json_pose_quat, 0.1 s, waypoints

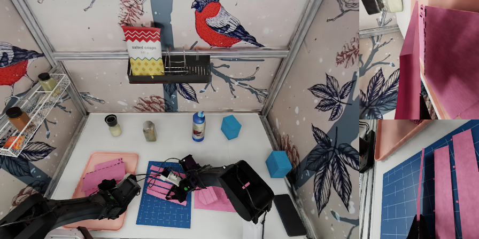R 210 15 26, -26 74 -62, 82 -17 -55, 2. L 248 299 77, 68 63 -39, -39 -14 -91, 3. Camera -86 -64 875, 67 4 -74, 4 -100 -2
{"right": {"position": [0.210, 0.015, 0.026], "rotation": [0.423, -0.760, -0.483, -0.096], "gripper": 0.002}, "left": {"position": [0.248, 0.299, 0.077], "rotation": [0.524, -0.734, 0.393, -0.179], "gripper": 0.003}}

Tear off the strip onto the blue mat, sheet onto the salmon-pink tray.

{"right": {"position": [0.204, 0.014, 0.020], "rotation": [0.423, -0.762, -0.483, -0.085], "gripper": 0.000}, "left": {"position": [0.248, 0.303, 0.066], "rotation": [0.545, -0.733, 0.363, -0.185], "gripper": 0.000}}
